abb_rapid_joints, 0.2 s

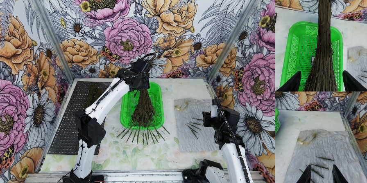R joints -20 44 31 -19 -12 -12, 277 -368 185, 85 -9 -51, -6 -100 6, 37. L joints -39 120 131 -65 -11 -38, 430 2 263, 58 -21 -79, -2 -97 25, 74. Camera -134 60 865, 65 -5 -76, -6 -100 2
T_ROB_R: MoveAbsJ [-19.9,44.0,31.3,-19.0,-12.0,-11.6], vmax, fine, tool0;
T_ROB_R: g_MoveTo 37.2;
T_ROB_L: MoveAbsJ [-38.8,120.4,131.3,-64.8,-11.1,-38.2], vmax, fine, tool0;
T_ROB_L: g_MoveTo 73.8;

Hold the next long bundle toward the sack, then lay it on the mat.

T_ROB_R: g_MoveTo 37.8;
T_ROB_L: MoveAbsJ [-39.3,124.5,134.7,-65.6,-11.1,-38.8], vmax, fine, tool0;
T_ROB_L: g_MoveTo 74.2;
